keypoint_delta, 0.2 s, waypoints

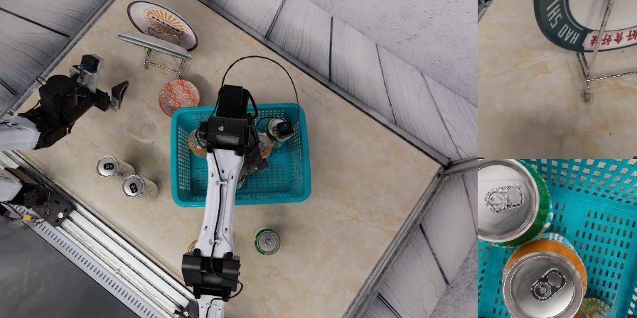R 36 818 182, 34 94 10, 26 1 -97, 81. L -360 876 395, 41 48 77, 87 6 -50, 88. Camera 960, 0 98 18, 100 0 0

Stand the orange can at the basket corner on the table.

R507526511493501503501501496 L500500500
